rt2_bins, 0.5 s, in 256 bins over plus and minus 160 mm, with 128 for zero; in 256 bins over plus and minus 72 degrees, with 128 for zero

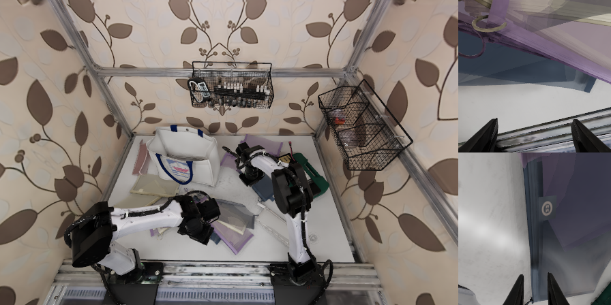R 381 -157 41, 6 -10 -99, 57 -81 12, 23. L 125 78 69, -1 1 -100, -36 -93 -1, 76. Camera -122 -57 896, 63 1 -78, 1 -100 -1

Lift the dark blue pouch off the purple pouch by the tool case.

0 128 128 128 128 128 128 192 129 131 117 128 128 119 51
